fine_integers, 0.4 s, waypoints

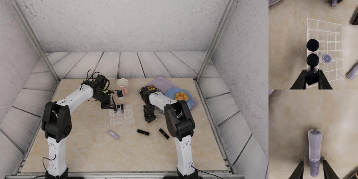R 369 -151 17, -1 0 -100, -100 -7 1, 34. L 413 74 103, 7 -49 -87, -99 -16 1, 19. Camera -129 -57 884, 66 0 -75, 0 -100 0
36946,-15096,1739,22918,-21424,-98,3416,41261,7433,10308,20924,-17819,5402,1906

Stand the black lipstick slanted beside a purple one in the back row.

36927,-15104,1739,22911,-21420,-104,520,41314,7504,11584,20929,-17934,5748,4582
